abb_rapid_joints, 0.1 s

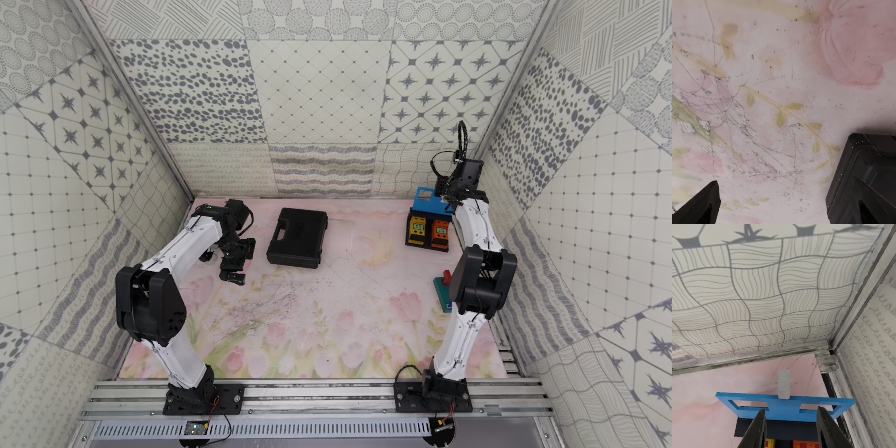R joints -12 118 109 -23 -2 -1, 588 -427 234, 83 -15 -54, -19 -98 -1, 36. L joints -11 104 89 -75 2 -96, 326 235 122, -3 -6 -100, 100 -8 -2, 92. Camera -106 -40 878, 63 -1 -78, -1 -100 1
T_ROB_R: MoveAbsJ [-11.8,117.7,108.7,-22.9,-1.7,-0.6], vmax, fine, tool0;
T_ROB_R: g_MoveTo 36.1;
T_ROB_L: MoveAbsJ [-10.9,103.8,89.0,-75.4,2.4,-96.4], vmax, fine, tool0;
T_ROB_L: g_MoveTo 92.0;

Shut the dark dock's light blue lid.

T_ROB_R: MoveAbsJ [-11.1,121.0,113.4,-26.8,0.0,-0.1], vmax, fine, tool0;
T_ROB_R: g_MoveTo 35.6;
T_ROB_L: g_MoveTo 92.5;
